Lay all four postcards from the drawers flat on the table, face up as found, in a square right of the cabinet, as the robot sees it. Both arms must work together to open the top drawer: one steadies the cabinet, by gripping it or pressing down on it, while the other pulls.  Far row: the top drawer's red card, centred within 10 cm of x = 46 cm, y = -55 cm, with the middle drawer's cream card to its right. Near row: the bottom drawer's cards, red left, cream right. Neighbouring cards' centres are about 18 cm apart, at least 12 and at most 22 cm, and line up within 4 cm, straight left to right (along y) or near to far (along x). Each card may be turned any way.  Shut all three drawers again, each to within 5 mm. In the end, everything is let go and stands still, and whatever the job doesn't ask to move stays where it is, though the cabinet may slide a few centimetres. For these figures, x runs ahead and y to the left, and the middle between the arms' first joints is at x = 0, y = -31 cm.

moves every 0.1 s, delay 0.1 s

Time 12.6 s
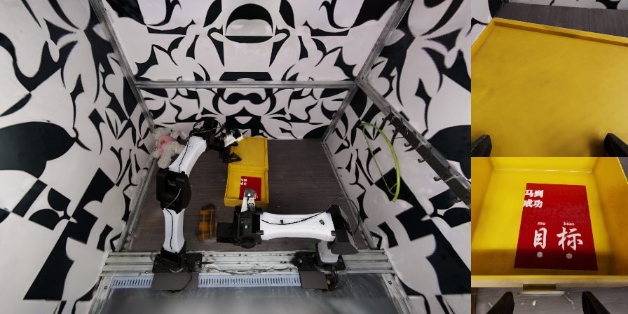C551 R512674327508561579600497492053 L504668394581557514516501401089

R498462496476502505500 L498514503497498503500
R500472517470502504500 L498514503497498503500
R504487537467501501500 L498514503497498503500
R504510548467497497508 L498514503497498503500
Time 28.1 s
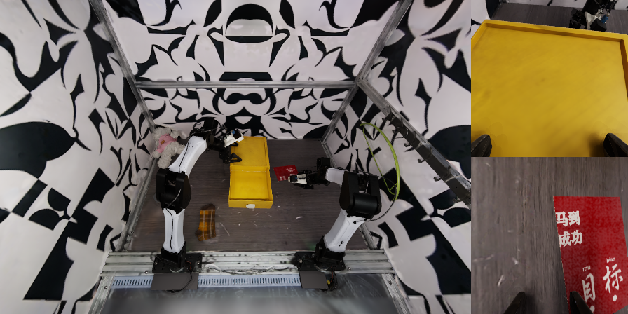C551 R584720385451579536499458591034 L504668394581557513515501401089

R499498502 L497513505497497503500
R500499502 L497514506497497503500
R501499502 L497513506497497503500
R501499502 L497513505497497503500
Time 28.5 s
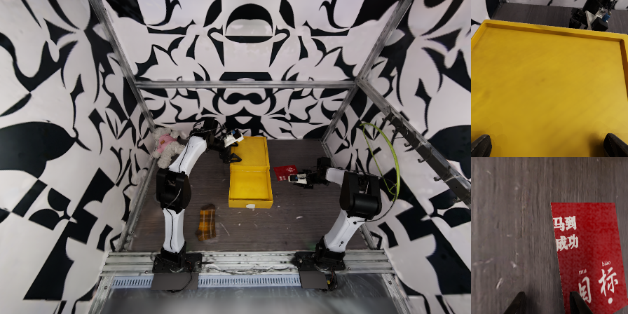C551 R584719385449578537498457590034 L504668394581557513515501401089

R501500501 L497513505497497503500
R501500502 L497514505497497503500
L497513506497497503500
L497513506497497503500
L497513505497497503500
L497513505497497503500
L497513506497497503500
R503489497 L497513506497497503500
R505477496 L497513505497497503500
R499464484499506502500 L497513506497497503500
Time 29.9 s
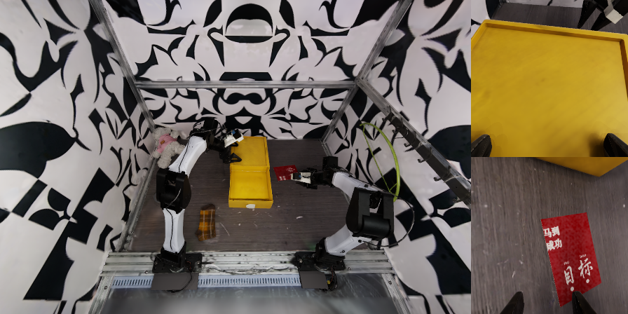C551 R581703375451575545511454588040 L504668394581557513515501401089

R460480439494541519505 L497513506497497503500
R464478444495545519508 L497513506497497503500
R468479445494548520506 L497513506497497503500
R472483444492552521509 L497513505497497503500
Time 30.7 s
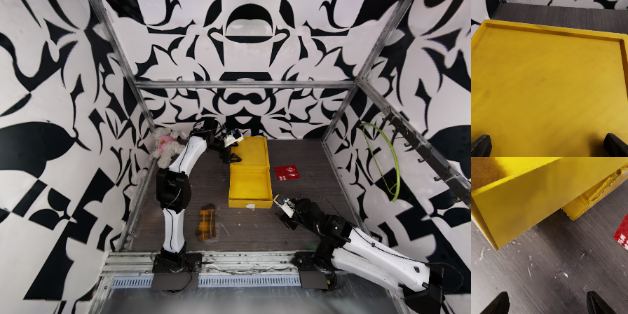C551 R549690330461569561568476570062 L504668394581557513515501401089

R440458466506568522500 L497513506497497503500
R421455478510563522500 L497514506497497503500
R406455489513559523500 L497514506497497503500
R412462504515551521500 L497513505497497503500
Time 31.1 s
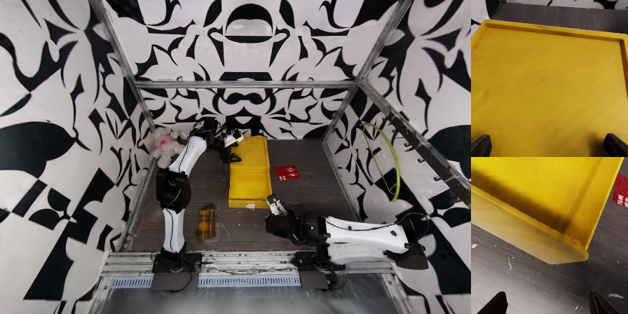C551 R537684323485574565591484539064 L504668394581557513515501401089

R429472517515542519500 L497513505497497503500
R467485532515529513500 L497513506497497503500
R506491541513517505500 L497513506497497503500
R515491556516510501500 L497513505497497503500
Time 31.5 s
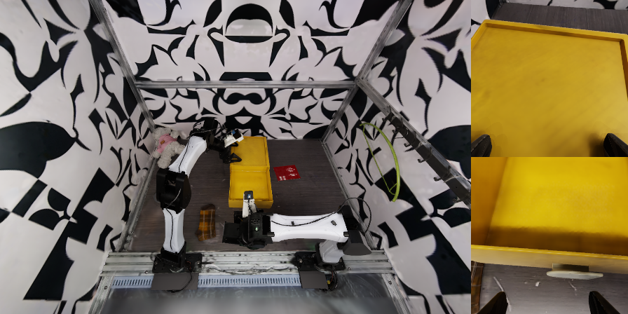C551 R512678325498568573600498504064 L504668394581557513515501401089

R510493565518505500500 L497513506497497503500
R506493571522501499500 L497513506497497503500
R502491575524500498500 L497513505497497503500
R498488574527499499500 L497513506497497503500
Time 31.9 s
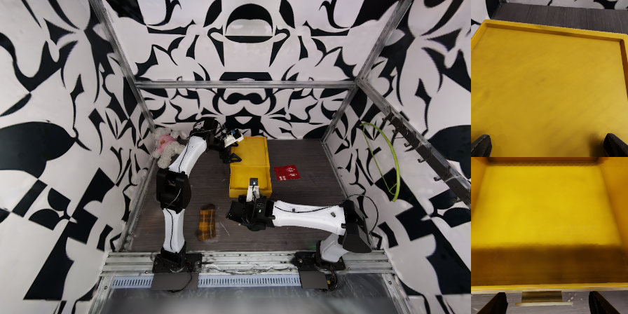C551 R517680343503561579600499497064 L504668394581557513515501401089

R496486573529499499500 L497513506497497503500
R495485560526500500500 L497513505497497503500
R495482549523501501500 L497513505497497503500
R494484539519501501500 L497513506497497503500
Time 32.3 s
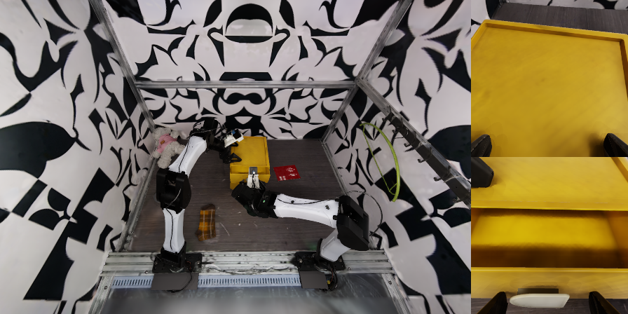C551 R518680361502547588600497499064 L504668394581557513515501401089

R497492534515502499500 L497514506497497503500
R500497524510503499500 L497513506497497503500
R501499515507503499500 L497513505497497503500
R502500495505503499513 L497513505497497503500
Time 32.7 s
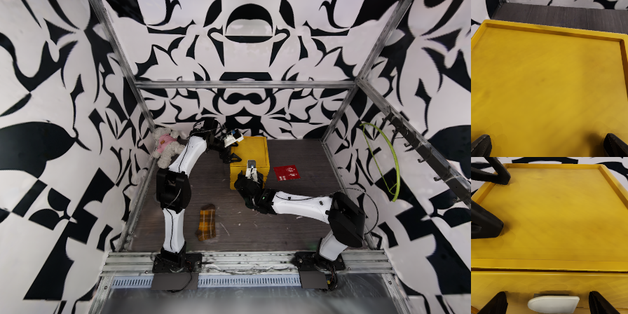C551 R515676371500534594600499500064 L504668394581557513515501401089

R502503481503503499513 L497513506497497503500
R504516468501504499519 L497513506497497503500
R504525457500504500513 L497513506497497503500
R507542460500505501507 L497513506497497503500
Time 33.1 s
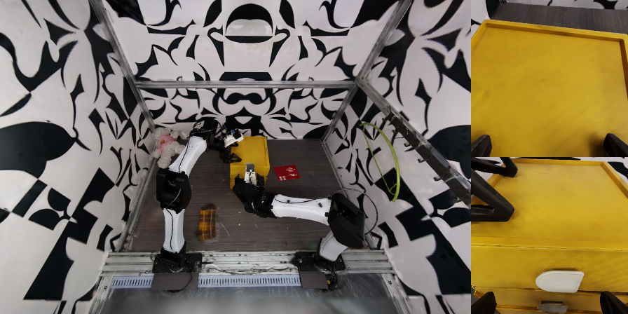C551 R514679366499534594600497502085 L504668394581557513515501401089

R510556468500506501500 L497513505497497503500
R511564475501507502500 L497513505497497503500
R508570478501507502500 L497513505497497503500
R506557482502506503500 L497513505497497503500
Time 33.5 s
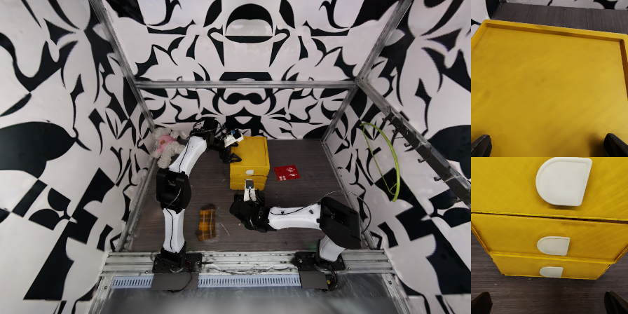C551 R515695354500539592600495502089 L504668394581557513515501401089

R504542486503506505500 L497513506497497503500
R504520494505506506500 L497514506497497503500
R505508498506505505500 L497513506497497503500
R507503500506505503500 L497513506497497503500
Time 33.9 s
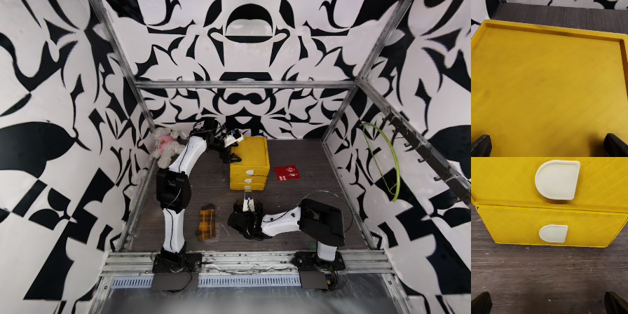C551 R515708350501541591600497501089 L504668394581557513515501401089

R507503500505504501500 L497514506497497503500
R507502500505504500500 L497513506497497503500
R507503500505503499500 L497514505497497503500
R507503500504503499500 L497513505497497503500
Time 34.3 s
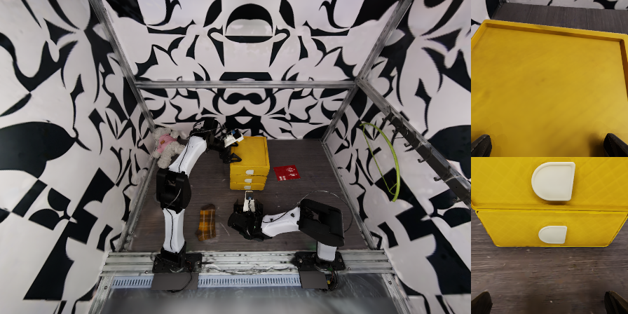C551 R515708350501540592600500499089 L504668394581557513515501401089

R505503500503502498500 L497514506497497503500
L497513506497497503500
L497513506497497503500
L497513505497497503500
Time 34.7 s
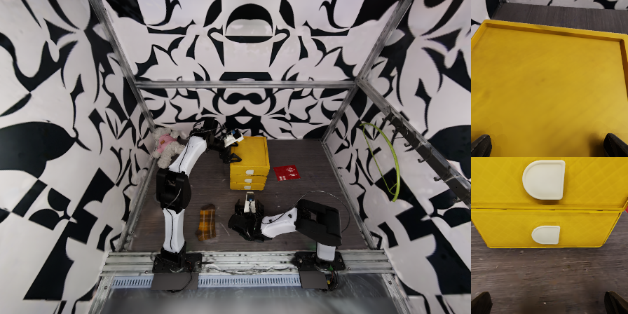C551 R516709350504536593600498497089 L504668394581557513515501401089

L497513506497497503500
L497513506497497503500
L497513505497497503500
R500504511 L497513505497497503500
R500507523 L497513506497497503500
R500512539500499500500 L497513506497497503500
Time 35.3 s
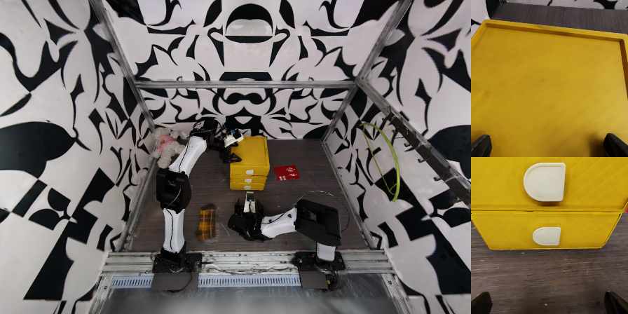C551 R516709350504536593600499497089 L504668394581557513515501401089

R500515550 L497513506497497503500
R496511546501497501500 L497513506497497503500
R491504537502495502500 L497513506497497503500
R487496531503494503500 L497513506497497503500
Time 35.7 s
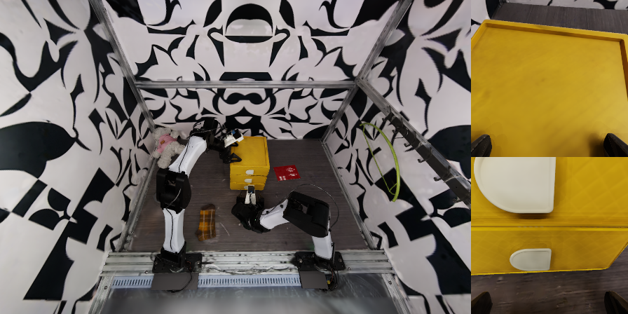C551 R520715364509535593600496492089 L504668394581557513515501401089

R486493529504494503500 L497513505497497503500
R486492522503495503500 L497513505497497503500
R489492516502496503500 L497513506497497503500
R490492509501496503495 L497514506497497503500
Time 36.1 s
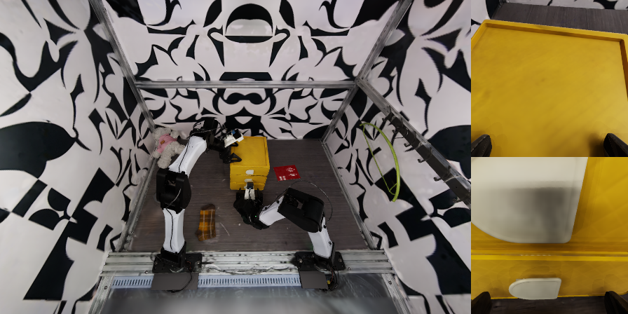C551 R519716370506533594600496495089 L504668394581557513515501401089

R490493507501497503495 L497513506497497503500
R491494506501497503491 L497513506497497503500
R492495506500497503491 L497513505497497503500
R494496505500498503491 L497513506497497503500
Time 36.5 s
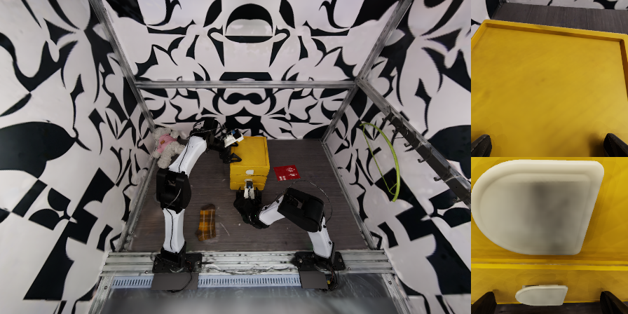C551 R517715371504532595600497497080 L504668394581557513515501401089

R497498504500499502491 L497514505497497503500
R498499502500499501491 L497513506497497503500
R499500501500500500491 L497513505497497503500
R500500500500500500491 L497513505497497503500
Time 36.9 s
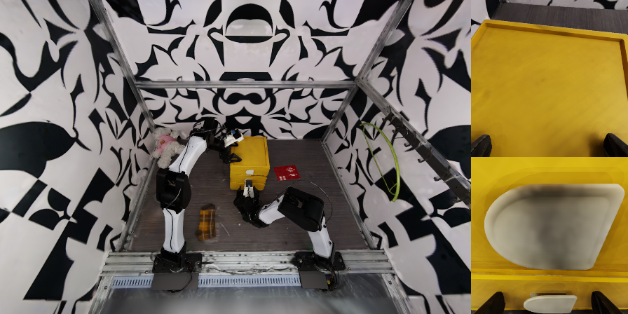C551 R516714372502532595600499498066 L504668394581557513515501401089

R501500500500500500491 L497513506497497503500
R501501500500500500491 L497513506497497503500
R501501500500500500491 L497514505497497503500
R501501500500500500491 L497513506497497503500
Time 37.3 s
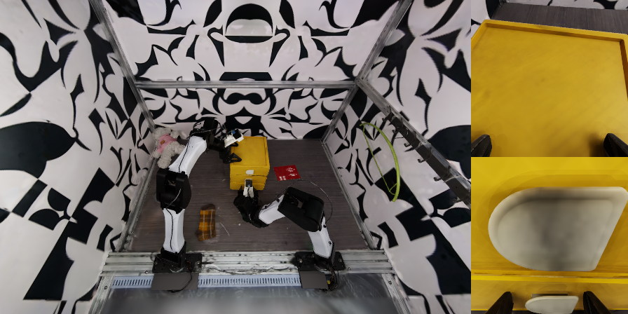C551 R516714372502532595600499498053 L504668394581557513515501401089

R501501500500500500491 L497513505497497503500
R501501499500500500491 L497513505497497503500
R501501499500500500491 L497513505497497503500
R501501499500500500491 L497513505497497503500
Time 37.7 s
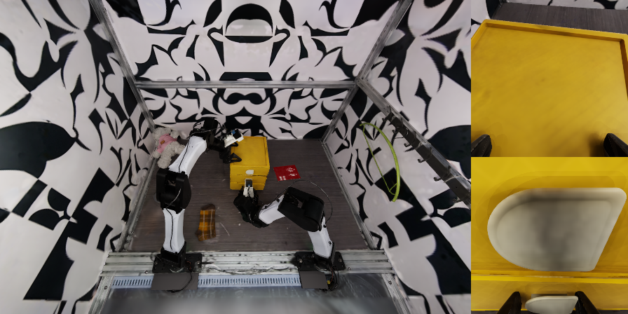C551 R516714372502532595600499498040 L504668394581557513515501401089

R500501499500500500491 L497513505497497503500
R499501499500500500491 L497513505497497503500
R499500500500500500495 L497513505497497503500
R499501499500500500495 L497513505497497503500
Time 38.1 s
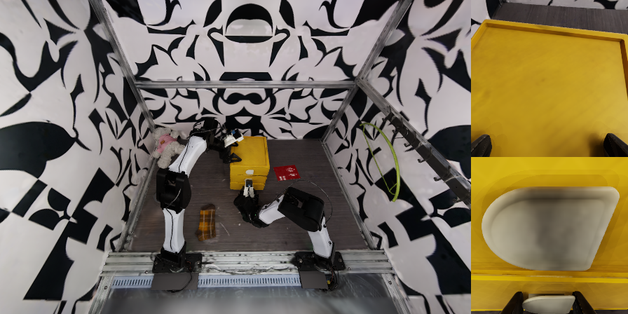C551 R516714372503532595600498498038 L504668394581557513515501401089

R498501491498500500495 L497513505497497503500
R496501482497500500506 L497513505497497503500
R496501472493501500500 L497513505497497503500
R495501461489501500500 L497513505497497503500
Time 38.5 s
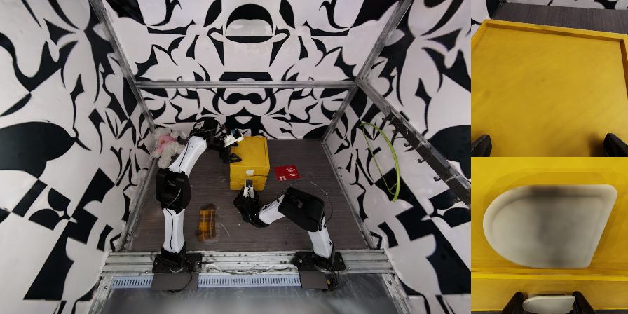C551 R516714371503532595600499497038 L504668394581557513515501401089

R493501452485501500500 L497513505497498503500
R492501447482501500500 L498513505497498502500
R491501443482500499500 L498513505497498502500
R491501440481499499500 L498513505497498502500
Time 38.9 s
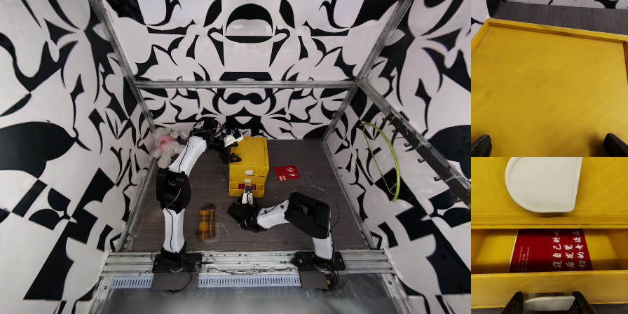C551 R514714359506541591600500493038 L504668394581557513516501401089

R490501439482498499500 L498513505497498502500
R490501438482498499500 L499513505497498502500
R492500442483497499500 L499513505498498502500
R494500447484497499500 L499513505498498502500
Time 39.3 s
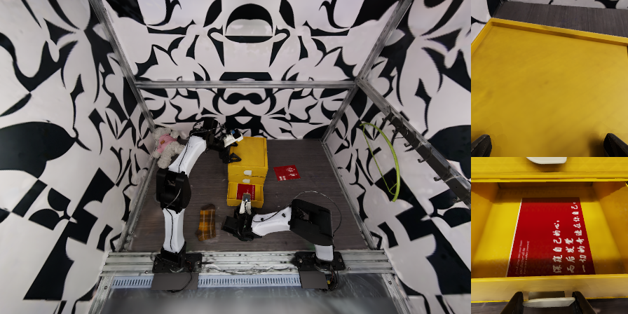C551 R512714344507551586600500492038 L503668394581557514516501401089

R496500452486497499500 L499513505498498502500
R496500455486497499500 L499513504498498502500
R497500466488497499500 L500513504498498502500
R498500476490497498500 L500513504498498502500
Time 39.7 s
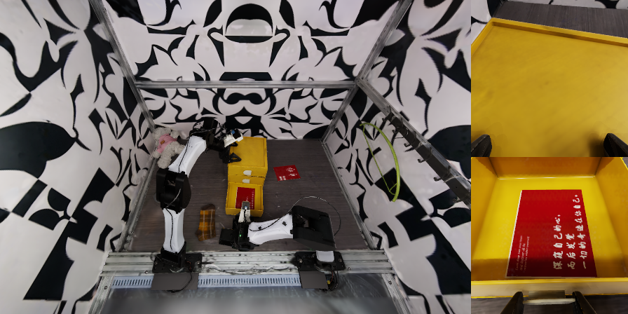C551 R511714333507557582600500492037 L503668394581557514516501401089

R498499484492497498500 L499513505498498502500
R498499486493497498500 L499513505498498502500
R498499487494497499500 L499513505498498502500
R498499487494497499500 L499513504498498502500
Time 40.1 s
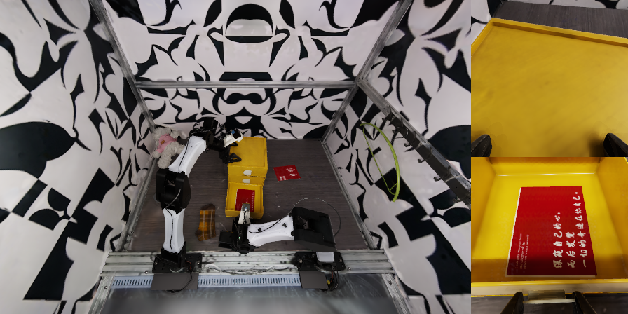C551 R510714332507559581600500491037 L503668394581557514516501401089

R498499489495497499500 L499513505498498502500
R498499492496497499500 L499513505498498502500
R498499496498497498500 L499513505498498502500
R498499498 L499513505498498502500
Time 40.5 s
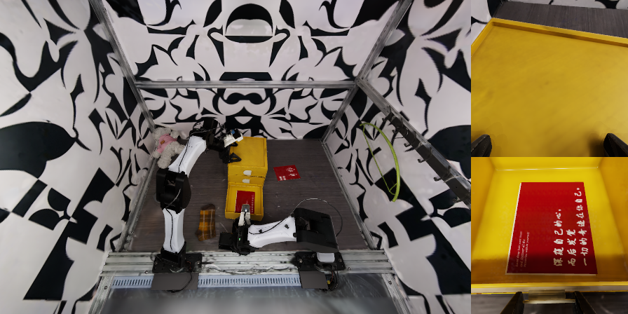C551 R510714329506563578600501492037 L503668394581557514516501401089

L499513504498498502500
L499513504498498502500
L499513504498498502500
L499513504498498502500
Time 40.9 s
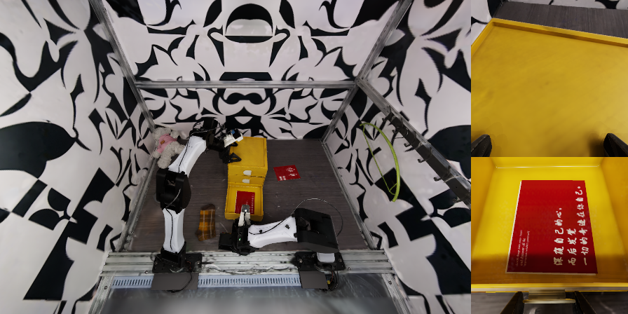C551 R510714328505564577600500493037 L503668394581557514516501401089

R500499501501499498517 L499513504498498502500
R500499501501499498517 L499513504498498502500
R502498504502502501511 L499513504498498502500
R507498509504505502500 L499513504498498502500
